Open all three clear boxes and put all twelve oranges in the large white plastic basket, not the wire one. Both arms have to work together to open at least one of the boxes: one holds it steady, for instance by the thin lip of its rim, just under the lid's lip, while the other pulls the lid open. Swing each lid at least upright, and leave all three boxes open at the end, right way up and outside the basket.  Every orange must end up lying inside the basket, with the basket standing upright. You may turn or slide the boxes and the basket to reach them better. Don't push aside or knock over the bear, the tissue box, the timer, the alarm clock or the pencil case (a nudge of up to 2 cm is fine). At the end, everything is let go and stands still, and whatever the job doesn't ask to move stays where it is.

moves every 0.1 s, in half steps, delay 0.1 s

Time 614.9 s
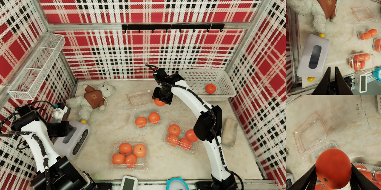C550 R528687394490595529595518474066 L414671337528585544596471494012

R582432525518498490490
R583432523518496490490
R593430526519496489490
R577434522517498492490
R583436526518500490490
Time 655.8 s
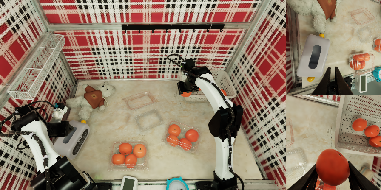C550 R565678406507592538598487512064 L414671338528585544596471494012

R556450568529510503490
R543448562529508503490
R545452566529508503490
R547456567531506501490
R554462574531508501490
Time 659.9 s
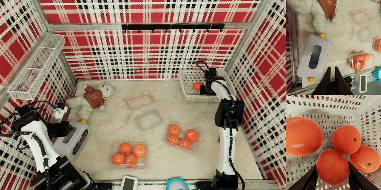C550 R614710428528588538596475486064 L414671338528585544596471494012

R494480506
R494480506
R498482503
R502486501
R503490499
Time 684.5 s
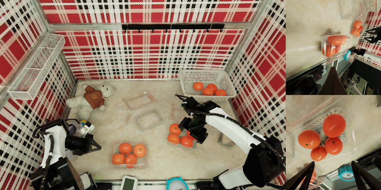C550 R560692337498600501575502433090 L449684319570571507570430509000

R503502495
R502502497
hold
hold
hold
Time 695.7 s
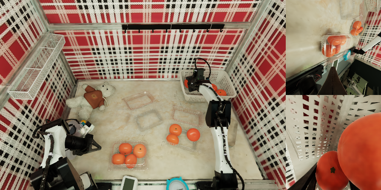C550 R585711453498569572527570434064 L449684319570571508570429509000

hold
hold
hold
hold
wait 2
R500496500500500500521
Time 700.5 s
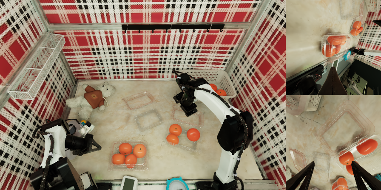C550 R554687373501599515551513415090 L449684319570571508570429509000

R476506434483502503500
R481504442485504505500
R479506441485502505500
R479504445486502503500
R483500453488502504500
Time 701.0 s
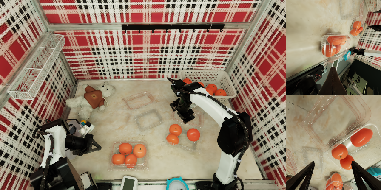C550 R550690364501600507552505415090 L449684319570571508570429509000

R486498460491504503500
R492498466492504504500
R493500467493504503500
R492502468493504503500
R490504472493502503500
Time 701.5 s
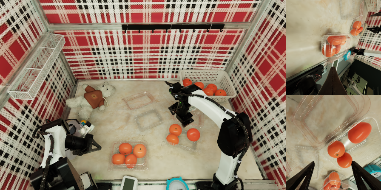C550 R549692360501600503552502415090 L449684319570571508570429509000

R489504476495502504500
R490498482497504505500
R493496486499504504500
R491492489
R492492487
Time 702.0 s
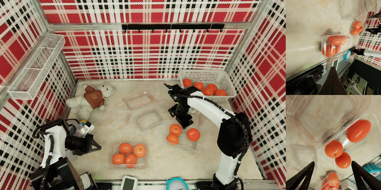C550 R549694358502600500553500415090 L449684319570571508570429509000

R492490490
R493490488
R494490491
R496494492
R499500494
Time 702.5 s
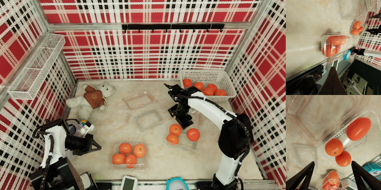C550 R547693357500600502552502414090 L449684319570571508570429509000

R501502496
hold
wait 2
R502518497
R502534494
R502556494
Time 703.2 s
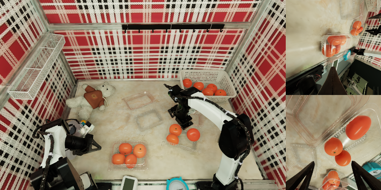C550 R548695355500600499551499414090 L449684319570571508570429509000

R497562501
R493546507505500503500
R491538513507500504500
R490536515508500506500
R493534510505500503500
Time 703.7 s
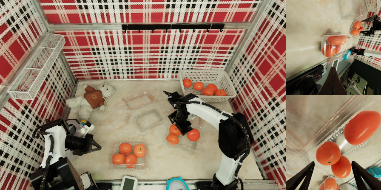C550 R549705353501600498551498414090 L449684319570571508570429509000

R496532507
R495528511505500503500
R497530508
R497528505
R498522506
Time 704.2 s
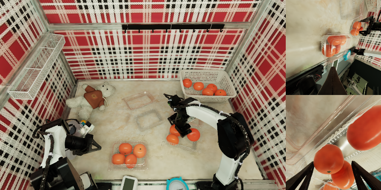C550 R549709353500600499551500414090 L449684319570571508570429509000

R498520506
R498522506
R499526504
R499526504
R499520504
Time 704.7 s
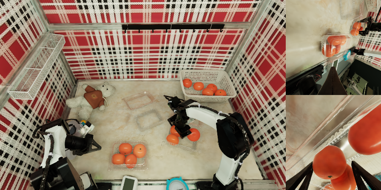C550 R549712353499600500551501414090 L449684319570571508570429509000

R499516504
R498514506
R499514504
R499514504
R499514504
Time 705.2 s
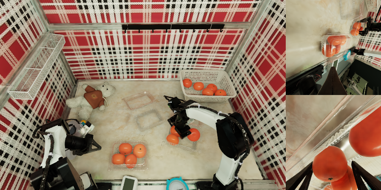C550 R549712353499600501551501414090 L449684319570571508570429509000

R501514503498500499460
R500512500498500499460
R501510498498500499469
R501506498498500499477
R501504498498500499477
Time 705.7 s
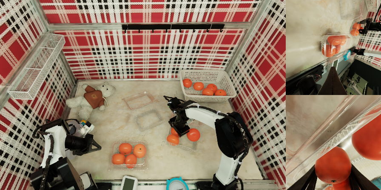C550 R548714353499600501551501414065 L449684319570571508570429509000

R501502498498500499477
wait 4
R501478498
R501456498
R501414498
R499376502
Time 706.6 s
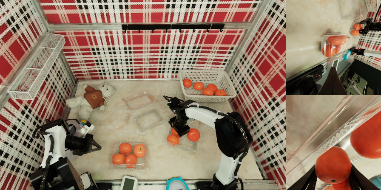C550 R549712353500600499551499414065 L449684319570571508570429509000

R509356523510492499490
R522350536517484497490
R537376549520476492490
R550404559522472488490
R555430558520472487490
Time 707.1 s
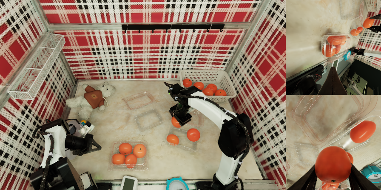C550 R549690362500600507558506419065 L449684319570571508570429509000

R554444564522470485490
R550450574522470485490
R548452580524470485490
R550450584526470486490
R552448585526470486490
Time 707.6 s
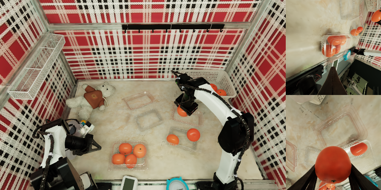C550 R557683373503599516569509428065 L449684319570571508570429509000

R550444591529470488490
R536454569523476491490
R536456569524476489490
R536454576525476490490
R542448592530474491490
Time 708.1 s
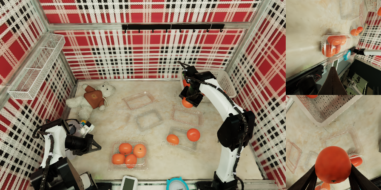C550 R564678386505597526580511441065 L449684319570571508570429509000

R537454575527480492490
R534456580527478492490
R530456585528476490490
R533454603531472489490
R534464609534470489490
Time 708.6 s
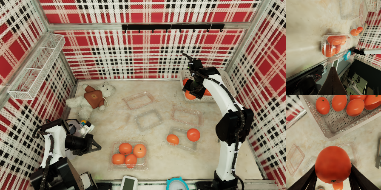C550 R571675399505593536588513453065 L449684319570571508570429509000

R533472610531468489490
R524476609531468489490
R519486609530466491490
R521498603528464490490
R524504598527464489490
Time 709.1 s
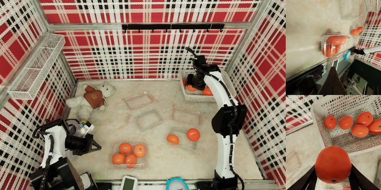C550 R576679416504590544595511471065 L449684319570571508570429509000

R536510586524466489490
R546516576519468489490
R551518565517468489490
R550526552513472492490
R546532540508474491490
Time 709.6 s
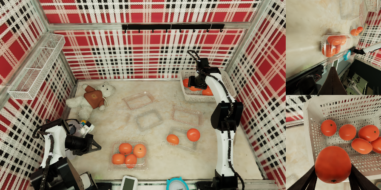C550 R585691425502590544599504487065 L449684319570571508570429509000

R539534528507478493490
R525524524506482494490
R515530517502486497490
R509524515503490499490
R507522514503492499490
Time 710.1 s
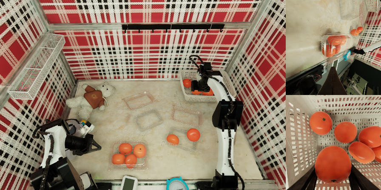C550 R590700425501592539600500496065 L449684319570571508570429509000

R508518513504494501490
R510516514504496501490
R510510514504496501490
R508504517506496502490
R506502516506498502490
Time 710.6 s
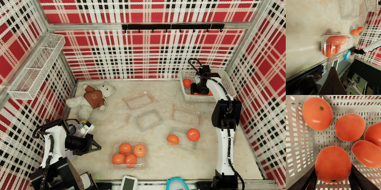C550 R591706424501594535600500498065 L449684319570571508570429509000

R506502516506498502490
R506502513
R506504513506498502490
R506500513506498502490
R505492515506498502490
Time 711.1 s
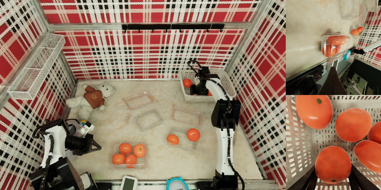C550 R590708424501594534600500498065 L449684319570571508570429509000

R505492515506498502490
R505492515506498502490
R505490515506500502490
R505490515506500502490
R506488513506500502490
R505484511506500502490
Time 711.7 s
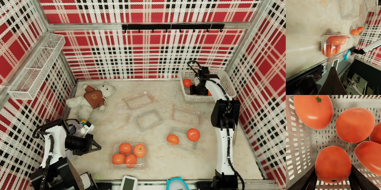C550 R591710424500594534600500499065 L449684319570571508570429509000

R503484509507500500490
R500486507506500502490
R497488508
R498488506
R499490504
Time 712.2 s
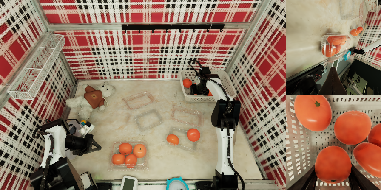C550 R591709425500594535600501498065 L449684319570571508570429509000

R499490502
R499490502
R500492500
R501492498
R501492498
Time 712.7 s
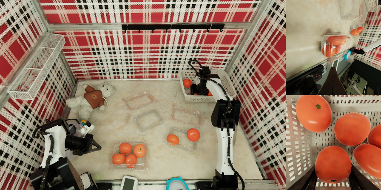C550 R591709426499593536600501498065 L449684319570571508570429509000

R499492497
R499492497
R499494497
R500492500
R500494500
R500496500
hold
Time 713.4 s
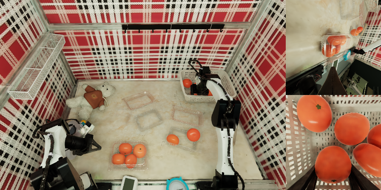C550 R591708425499593536600501498065 L449684319570571508570429509000

hold
hold
hold
hold
R500502500498500499520
R500502500498500499520
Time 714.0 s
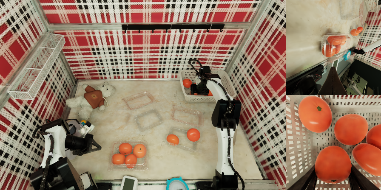C550 R591708426499593537600501498068 L449684319570571508570429509000

R500502500498500499516
hold
hold
hold
R499488497
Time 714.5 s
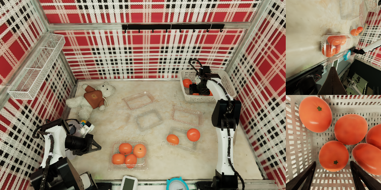C550 R591707426499593537600501498083 L449684319570571508570429509000

R501476491
R503454495504500501500
R506434499510498499500
R500394493518496502500
R497358486522492503500
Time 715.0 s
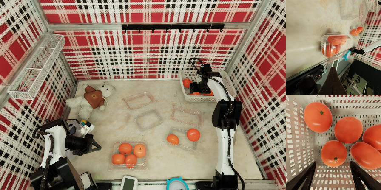C550 R591703425499593537600501499083 L449684319570571508570429509000

R483358450516486505505
R469384417506480506505
R463438396491480503500
R463482396481478500500
R466508403478480497500
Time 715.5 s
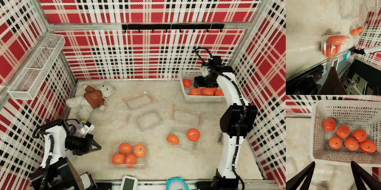C550 R589677414495589545600502506087 L449684319570571508570429509000

R468522429481482497500
R468520429481482497500
R469518424482482495500
R468520407480482494500
R475514426484486495500
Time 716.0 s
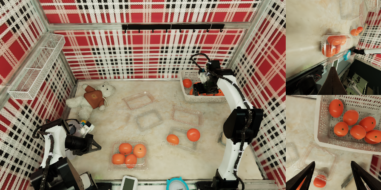C550 R584680398494594532599501516087 L449684319570571508570429509000

R478514428486486493500
R480520425484486492500
R477530408478484490500
R481522427483486493500
R481520427483486493500
